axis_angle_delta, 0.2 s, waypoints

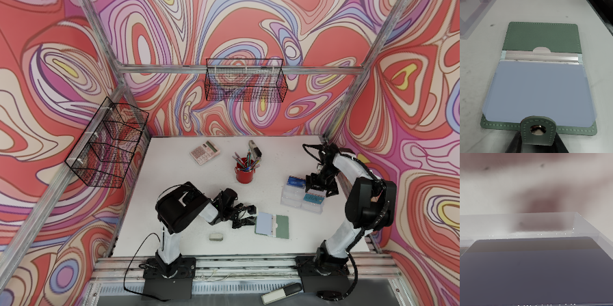R 283 -342 95, -14 3 -99, -30 -95 2, 89. L 184 -41 13, -10 -85 -51, -99 11 2, 21. Camera -124 74 888, 63 -1 -77, -2 -100 1

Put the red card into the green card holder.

right position: -0.2 0.1 0.0; rotation: 0.88 0.26 0.40 0.6; gripper: 9.0
left position: 0.0 0.0 0.0; rotation: 0.03 -0.17 0.98 0.1; gripper: 1.4
